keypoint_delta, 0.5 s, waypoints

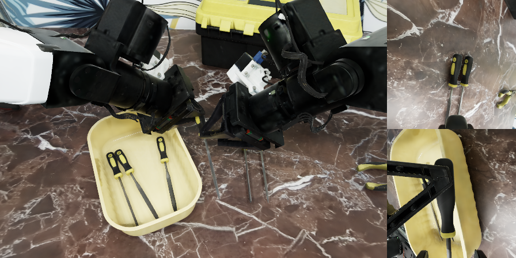R 31 354 271, -67 73 14, 74 67 8, 38. L -2 363 329, 61 72 34, 72 -68 15, 16. Camera 481, -1 78 63, 100 1 0

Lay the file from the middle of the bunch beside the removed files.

R491505502493487499487493501 L503488499495502501519482507
